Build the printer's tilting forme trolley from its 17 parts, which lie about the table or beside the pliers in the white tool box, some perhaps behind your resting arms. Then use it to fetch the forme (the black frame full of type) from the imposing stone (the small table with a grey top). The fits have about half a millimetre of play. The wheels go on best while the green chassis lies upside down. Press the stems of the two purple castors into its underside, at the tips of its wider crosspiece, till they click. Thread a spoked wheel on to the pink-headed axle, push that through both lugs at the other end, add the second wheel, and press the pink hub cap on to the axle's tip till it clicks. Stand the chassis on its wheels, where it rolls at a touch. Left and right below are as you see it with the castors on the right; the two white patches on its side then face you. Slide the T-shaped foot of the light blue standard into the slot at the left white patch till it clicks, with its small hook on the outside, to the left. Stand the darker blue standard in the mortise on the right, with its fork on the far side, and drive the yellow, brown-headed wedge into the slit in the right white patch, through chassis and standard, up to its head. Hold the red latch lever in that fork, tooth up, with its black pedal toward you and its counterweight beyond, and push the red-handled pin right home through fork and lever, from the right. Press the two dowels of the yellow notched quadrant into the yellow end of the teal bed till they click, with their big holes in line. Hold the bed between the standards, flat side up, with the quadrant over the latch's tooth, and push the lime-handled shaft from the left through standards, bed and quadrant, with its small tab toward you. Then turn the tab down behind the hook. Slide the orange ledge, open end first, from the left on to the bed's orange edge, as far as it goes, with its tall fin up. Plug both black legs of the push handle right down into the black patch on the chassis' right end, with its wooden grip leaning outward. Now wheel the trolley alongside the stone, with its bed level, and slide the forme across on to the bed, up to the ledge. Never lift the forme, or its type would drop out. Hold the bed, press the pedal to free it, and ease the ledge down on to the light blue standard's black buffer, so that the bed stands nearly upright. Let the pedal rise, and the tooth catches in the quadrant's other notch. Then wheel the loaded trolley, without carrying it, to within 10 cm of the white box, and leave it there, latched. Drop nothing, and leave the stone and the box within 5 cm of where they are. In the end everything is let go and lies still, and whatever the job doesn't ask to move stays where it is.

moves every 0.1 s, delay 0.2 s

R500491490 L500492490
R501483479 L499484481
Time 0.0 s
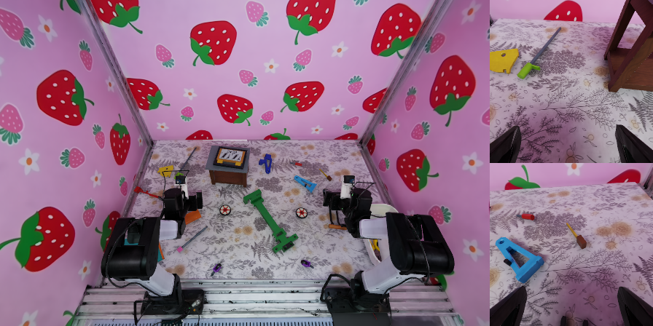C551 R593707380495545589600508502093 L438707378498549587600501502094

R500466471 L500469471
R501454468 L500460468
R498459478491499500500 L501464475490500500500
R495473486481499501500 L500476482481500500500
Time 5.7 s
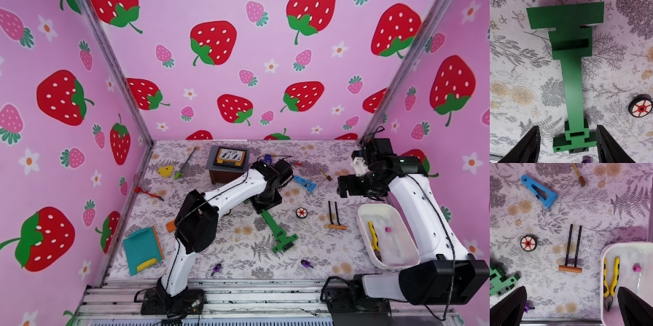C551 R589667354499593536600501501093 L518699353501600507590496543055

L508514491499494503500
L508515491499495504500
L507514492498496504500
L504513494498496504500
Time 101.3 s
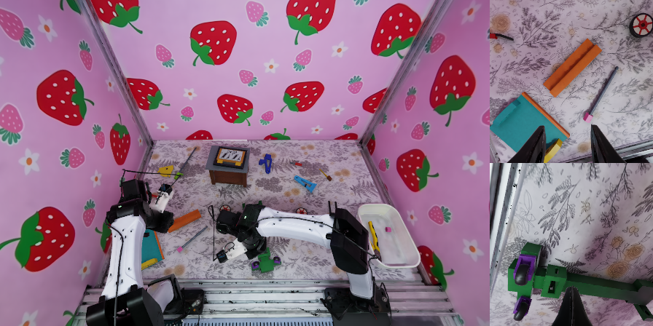C551 R502706320499600507455493589000 L427690334507594535595504470044

R465505539498523517500 L508525482503521492500
R466505541498523517500 L510524482504520491500
R467505543497523518500 L513523483506520491500
R467504544497522518500 L515521483508520490500
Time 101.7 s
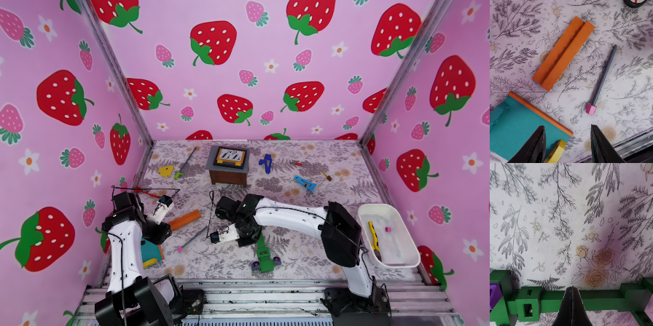C551 R495707329487599506476491597000 L425698328515593533590500457044

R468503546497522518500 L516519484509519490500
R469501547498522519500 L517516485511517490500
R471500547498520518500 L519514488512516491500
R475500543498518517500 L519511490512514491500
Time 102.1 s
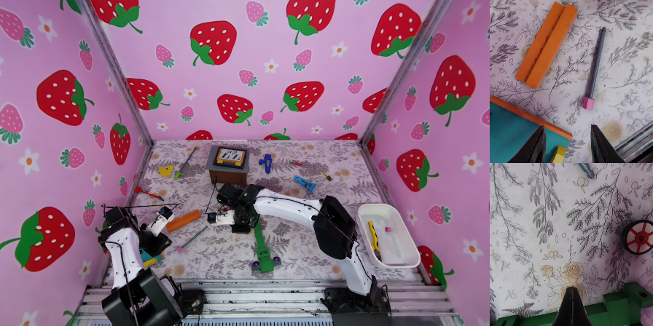C551 R488709341475596507498492600000 L425704323525590535583499444044

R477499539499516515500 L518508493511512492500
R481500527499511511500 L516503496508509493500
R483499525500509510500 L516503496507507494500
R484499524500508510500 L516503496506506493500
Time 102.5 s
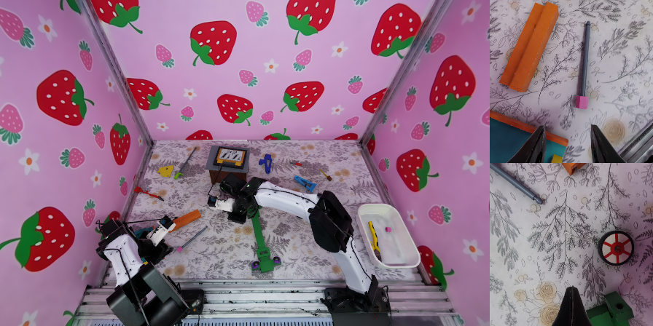C551 R484709352464593511518496598000 L427708320532585541576502435044

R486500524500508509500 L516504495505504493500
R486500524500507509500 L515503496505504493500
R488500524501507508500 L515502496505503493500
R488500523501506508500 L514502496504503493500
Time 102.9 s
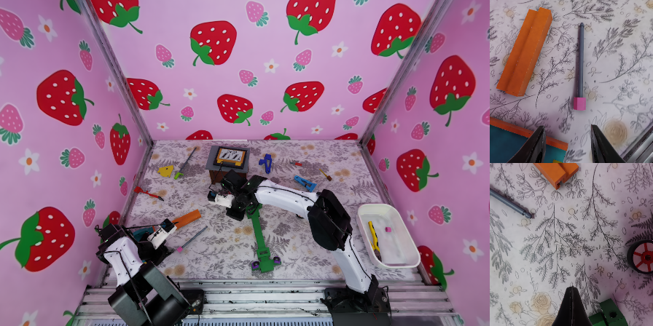C551 R482709355460591511522498597000 L428709320534584543574505432044

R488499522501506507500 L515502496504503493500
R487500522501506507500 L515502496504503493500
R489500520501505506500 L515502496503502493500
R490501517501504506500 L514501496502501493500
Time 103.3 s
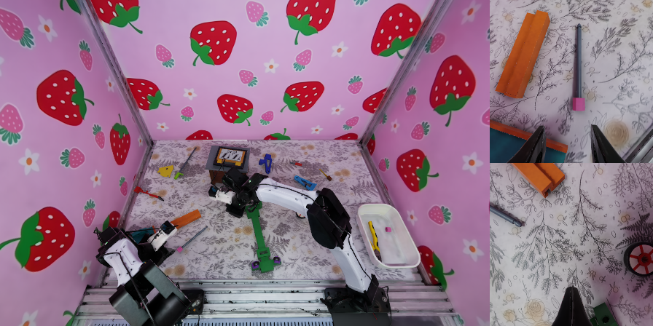C551 R481709358458590512527499596000 L428710319535582545572507431044

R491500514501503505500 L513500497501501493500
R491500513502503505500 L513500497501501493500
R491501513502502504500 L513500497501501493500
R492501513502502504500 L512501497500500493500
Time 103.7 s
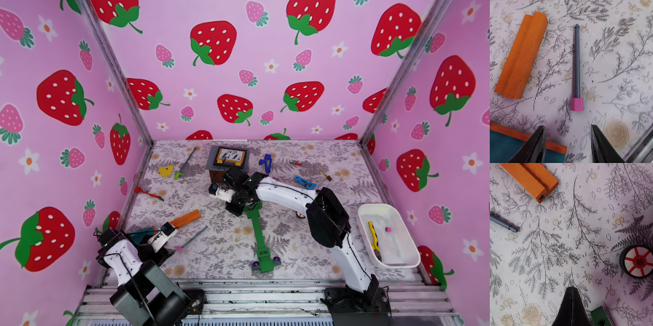C551 R481708359456589513529500596000 L429710319536581546571508430044

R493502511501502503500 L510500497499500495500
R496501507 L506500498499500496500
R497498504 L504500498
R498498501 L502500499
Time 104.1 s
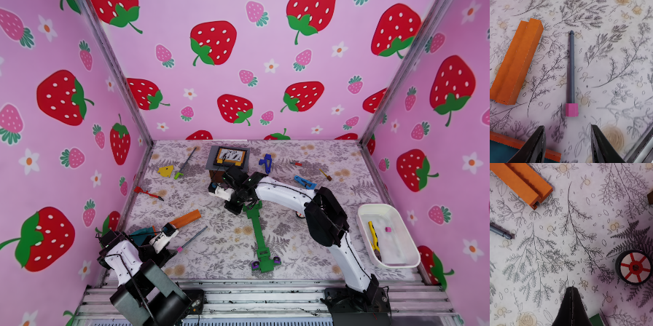C551 R479709362454588514530500595000 L431710319540579547571505430044

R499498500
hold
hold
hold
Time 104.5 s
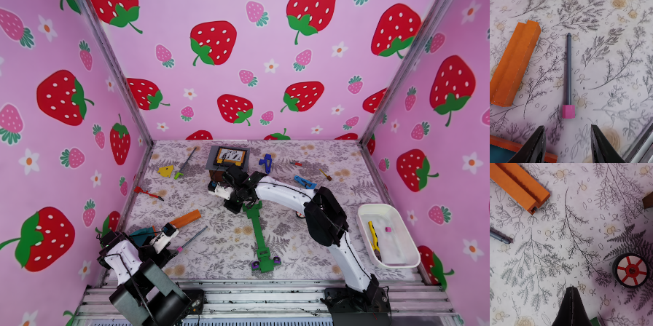C551 R478709363453587515531500595000 L432710318541578546571504430044

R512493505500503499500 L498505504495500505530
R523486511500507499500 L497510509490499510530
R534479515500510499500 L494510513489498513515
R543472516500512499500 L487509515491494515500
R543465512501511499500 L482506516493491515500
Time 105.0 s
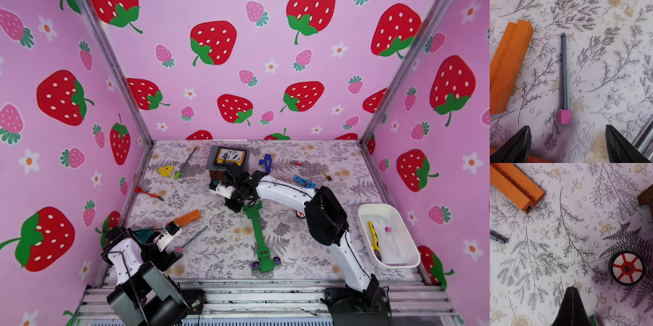C551 R480709365454587516534501594000 L434711319542581540568501427074

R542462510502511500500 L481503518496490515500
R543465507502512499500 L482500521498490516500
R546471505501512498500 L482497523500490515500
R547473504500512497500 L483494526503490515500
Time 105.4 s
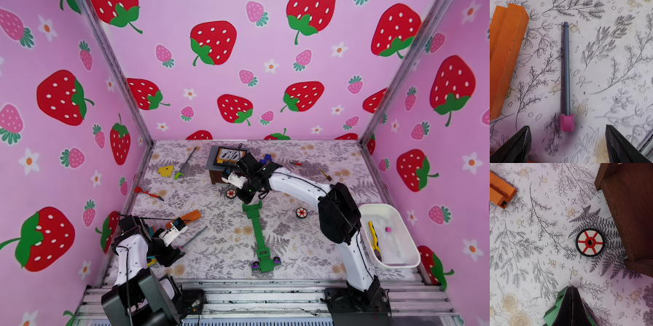C551 R492701371455587521545501589000 L435714321534588533570500429074

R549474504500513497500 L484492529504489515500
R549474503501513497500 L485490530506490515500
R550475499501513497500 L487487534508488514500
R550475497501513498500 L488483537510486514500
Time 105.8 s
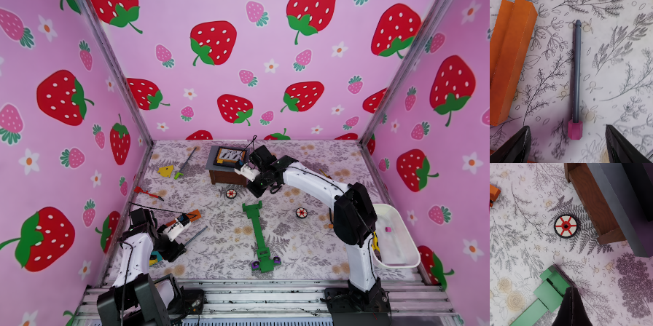C551 R504694375458587526555502584000 L435715325525592531573504431074

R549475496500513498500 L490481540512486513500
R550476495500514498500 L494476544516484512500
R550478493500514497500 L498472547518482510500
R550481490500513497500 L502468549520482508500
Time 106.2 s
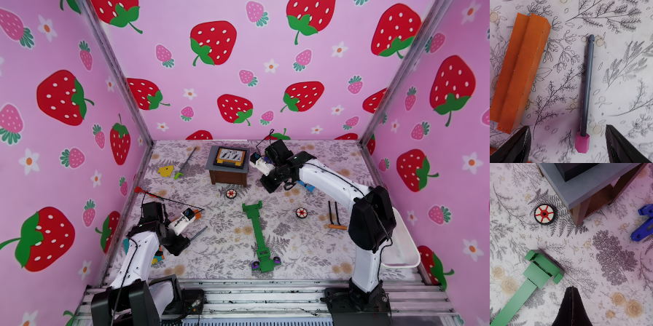C551 R518686377461586532567502575000 L437713331514593535576512437074

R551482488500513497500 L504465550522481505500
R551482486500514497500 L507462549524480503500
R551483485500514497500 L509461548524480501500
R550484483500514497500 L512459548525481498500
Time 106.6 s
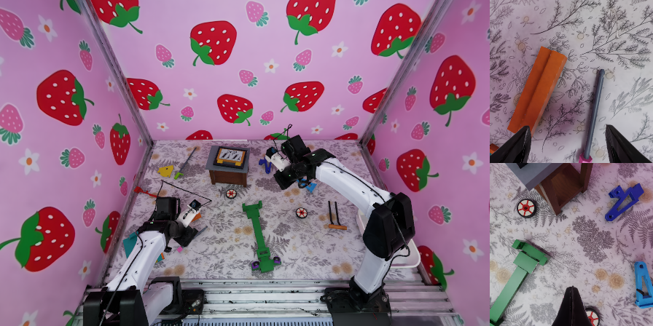C551 R530681376465586536575502566000 L442710338507590544581521445074

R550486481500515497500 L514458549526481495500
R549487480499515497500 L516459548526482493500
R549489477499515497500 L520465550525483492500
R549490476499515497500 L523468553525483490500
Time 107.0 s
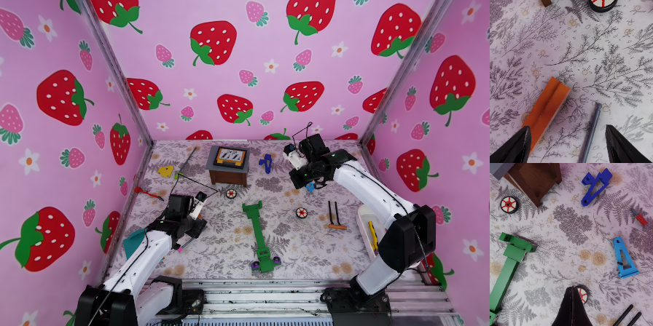C551 R544676373470586541583502555000 L449705346504583556586525456074

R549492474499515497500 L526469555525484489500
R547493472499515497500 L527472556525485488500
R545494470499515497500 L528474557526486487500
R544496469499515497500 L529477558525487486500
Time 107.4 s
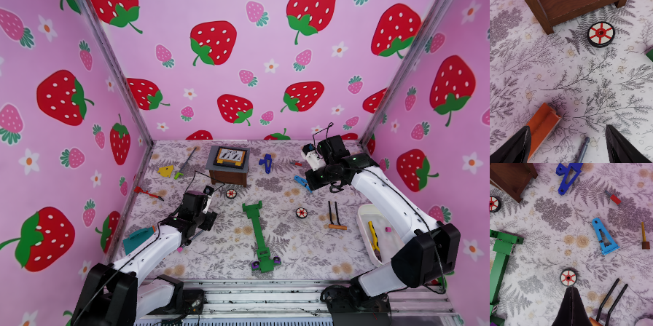C551 R557672369477586545591503542000 L458705354504577564591523466074

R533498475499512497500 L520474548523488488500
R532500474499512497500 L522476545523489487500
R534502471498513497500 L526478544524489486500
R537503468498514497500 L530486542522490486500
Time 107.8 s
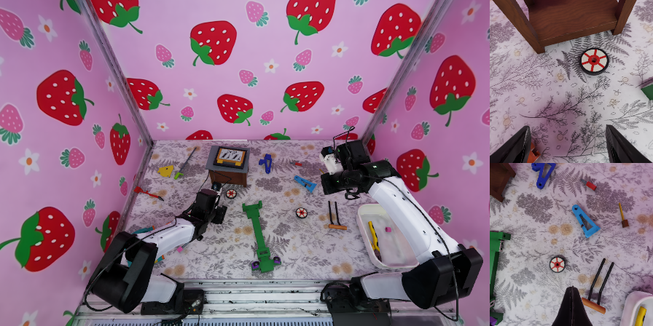C551 R569669363483585549596503529000 L466709363506571570595518474074

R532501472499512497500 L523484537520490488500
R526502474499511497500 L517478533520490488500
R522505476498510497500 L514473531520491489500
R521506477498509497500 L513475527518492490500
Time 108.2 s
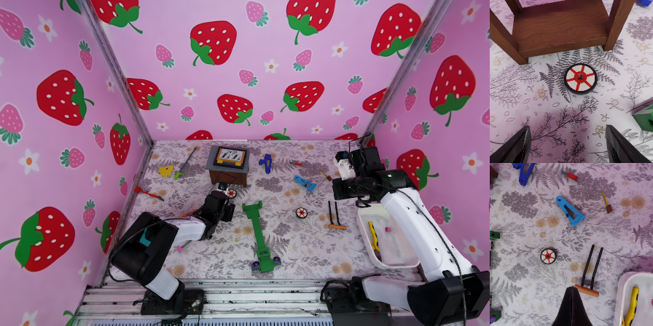C551 R577668357488585551598503517000 L474714369509566575597512478074

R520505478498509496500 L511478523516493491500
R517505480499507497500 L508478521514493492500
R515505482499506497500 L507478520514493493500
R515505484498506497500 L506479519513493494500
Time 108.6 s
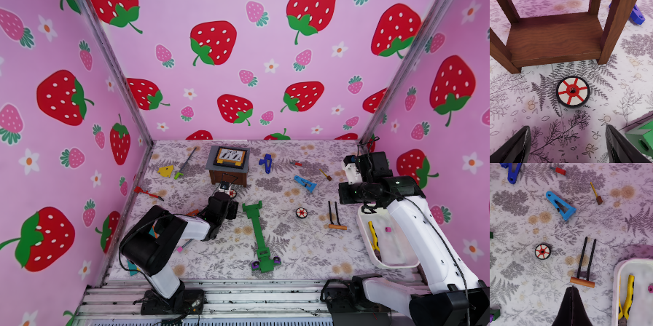C551 R581668352492585551599503510000 L478715372511561579598508481074

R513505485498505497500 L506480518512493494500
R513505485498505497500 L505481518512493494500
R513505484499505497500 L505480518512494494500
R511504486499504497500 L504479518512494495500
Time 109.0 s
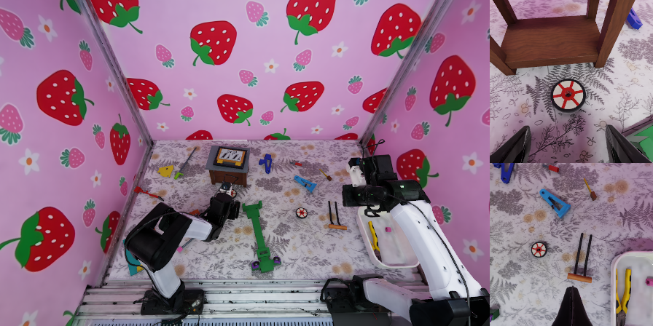C551 R584669350494586551600503506000 L479716373511559580598506482074

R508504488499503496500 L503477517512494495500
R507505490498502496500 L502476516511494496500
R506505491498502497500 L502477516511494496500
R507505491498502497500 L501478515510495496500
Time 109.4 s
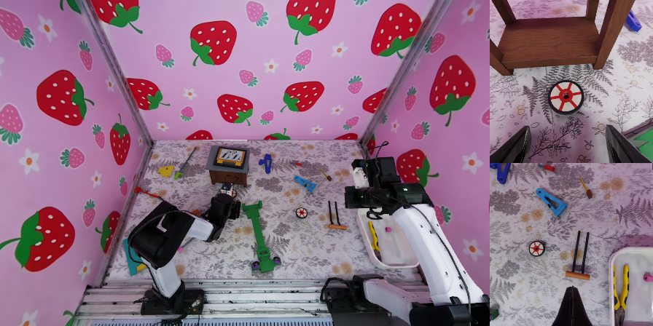C551 R585669349495585552600503503000 L480716373512558581598504483074

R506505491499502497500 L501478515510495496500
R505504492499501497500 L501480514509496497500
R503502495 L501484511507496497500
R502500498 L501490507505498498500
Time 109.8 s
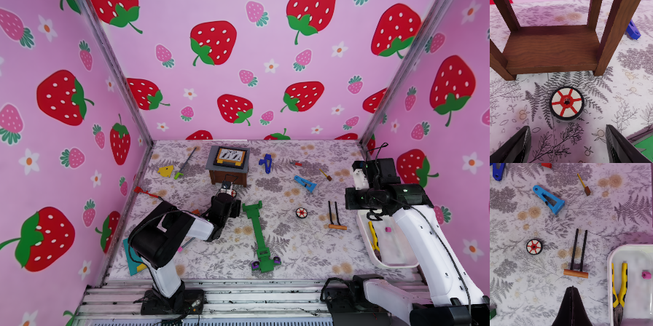C551 R586670347497586551600502503000 L480714375511554583599504485074

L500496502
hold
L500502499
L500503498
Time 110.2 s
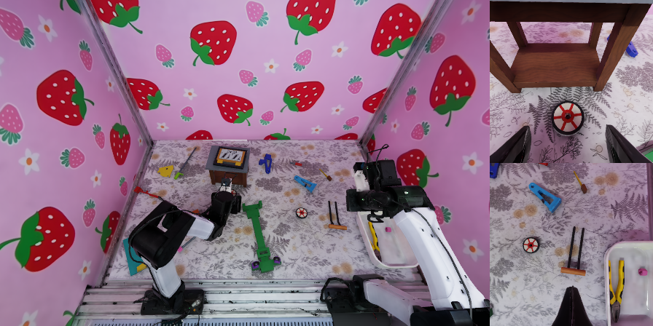C551 R587670346499586551600500502000 L481710378509549587599502488074

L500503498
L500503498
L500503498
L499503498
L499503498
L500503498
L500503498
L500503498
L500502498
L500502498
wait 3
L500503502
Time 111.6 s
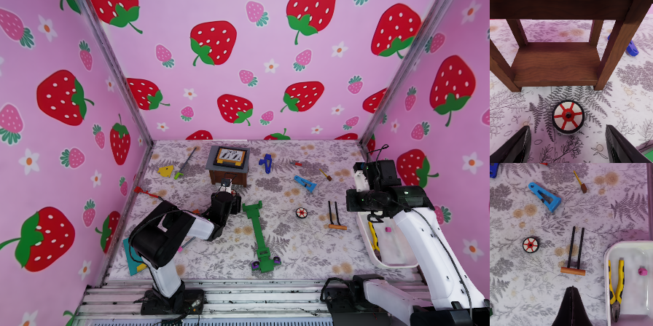C551 R587670346499586551600500502000 L481711377510549586599502488074

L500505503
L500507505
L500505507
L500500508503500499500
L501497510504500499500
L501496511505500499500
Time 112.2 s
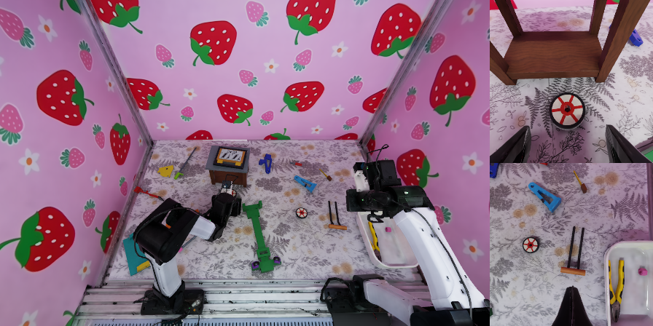C551 R587670346499586551600500502000 L481715377509552585599503487074

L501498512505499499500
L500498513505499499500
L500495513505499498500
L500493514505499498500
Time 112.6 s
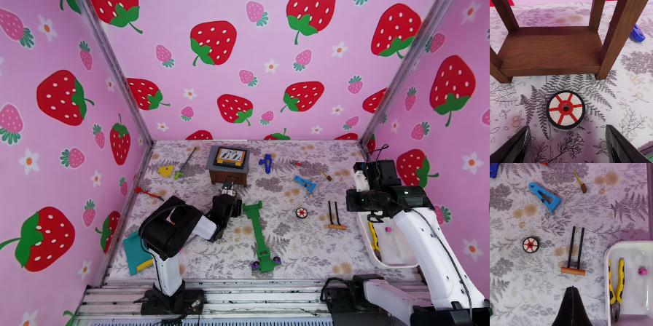C551 R587670346499586551600500502000 L481718377510552585599504486074

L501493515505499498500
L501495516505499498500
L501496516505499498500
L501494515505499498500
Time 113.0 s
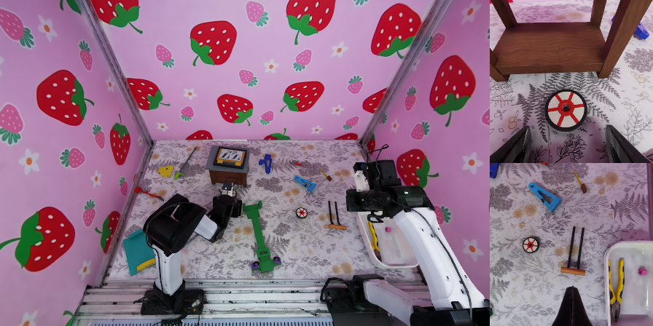C551 R587670346499586551600500502000 L481720378510552585599503487074

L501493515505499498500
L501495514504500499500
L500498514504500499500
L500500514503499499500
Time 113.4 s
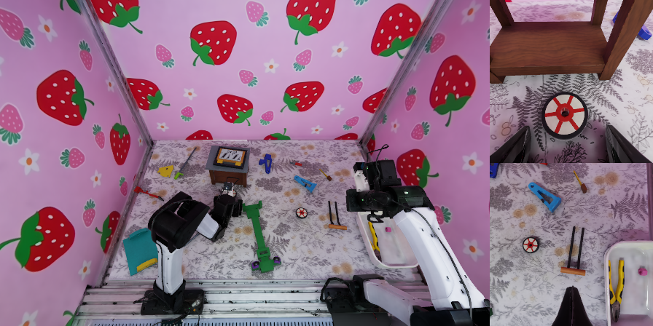C551 R587670346499586551600500502000 L482721380510551586599503487074

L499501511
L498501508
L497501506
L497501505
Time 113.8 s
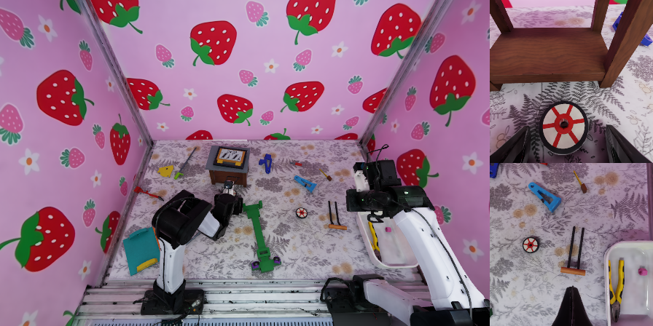C551 R587670346499586551600500502000 L482721383510548587599503487074

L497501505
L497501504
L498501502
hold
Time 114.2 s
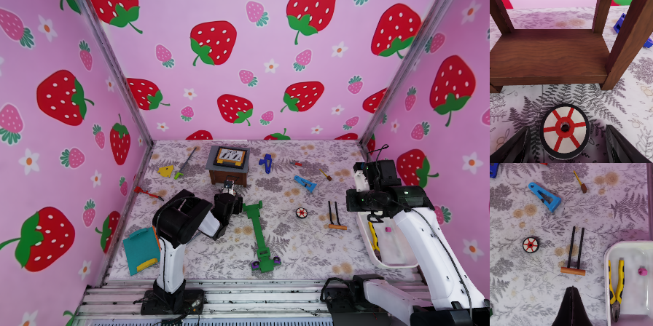C551 R587670346499586551600500502000 L482721383510548587599502488074

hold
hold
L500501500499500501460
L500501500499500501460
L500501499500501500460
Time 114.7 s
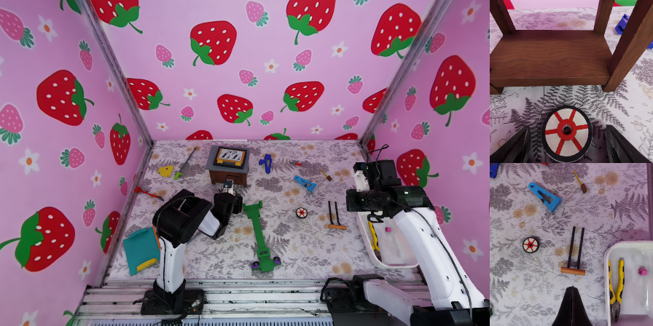C551 R587670346499586551600500502000 L482721384509548587599503488064

L500501499500501500460
L500501499500501500460
L500501499500500500460
hold
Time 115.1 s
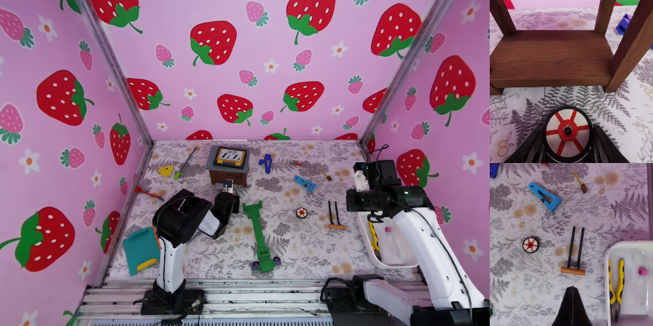C551 R587670346499586551600500502000 L481721384509548587599503488049

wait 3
L500490499
L500479499
L499475488499498500490
L498472479499496500490
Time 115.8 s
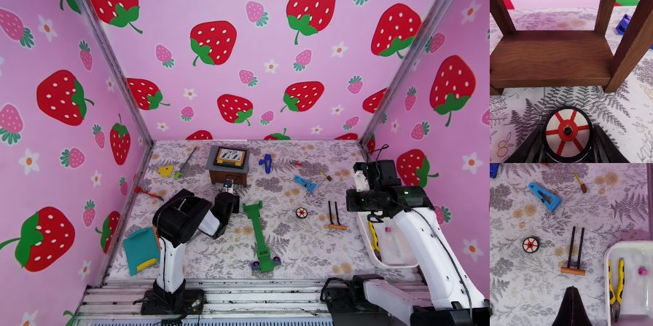C551 R587670346499586551600500502000 L481721384509548587599503488049

L494476469500493499490
L492482463500490499490
L486488463501489500490
L483488469502488500490
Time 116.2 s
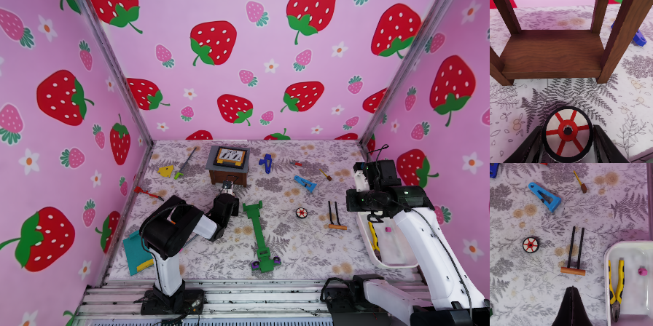C551 R587670346499586551600500502000 L481717376508552585599503489049

L483487476504488499490
L486485482504489498490
L490485489505491498490
L492489495505492498490
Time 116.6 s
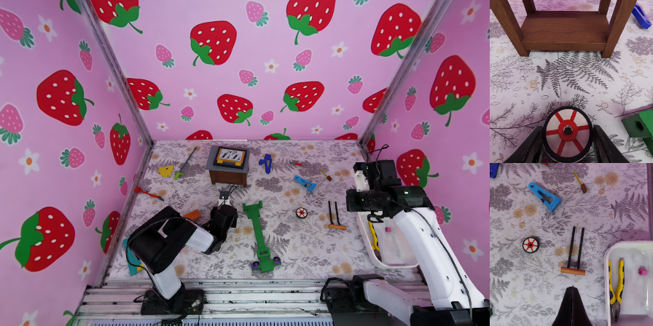C551 R587670346499586551600500502000 L478718365502554584600505495049

L494494499505494498490
L496497500505495498490
L498498502505496498490
L499497503505496498490
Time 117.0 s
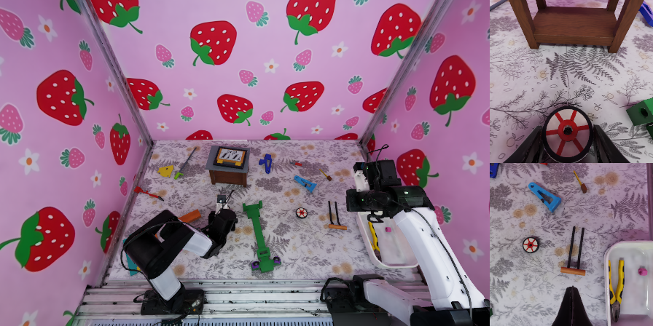C551 R587670346499586551600500502000 L475718362498555584600505499049

L500495504506496497490
L500494503506497497490
L500493503506497498490
L500493502505497498490
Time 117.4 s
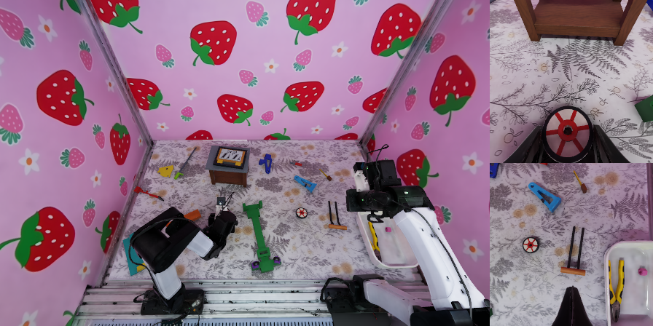C551 R587670346499586551600500502000 L475721361497555584600505500049

L500493502504497499490
L500493501504498499490
L500493501503498499490
L500493501503498499490
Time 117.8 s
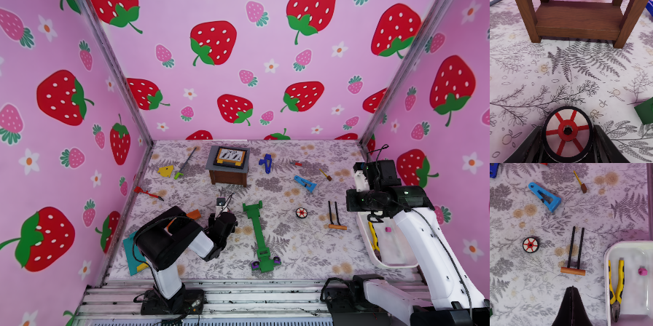C551 R587670346499586551600500502000 L475721361497553585600504501049

L500493502503498499490
L500494502503498499490
L500494502
L500495502
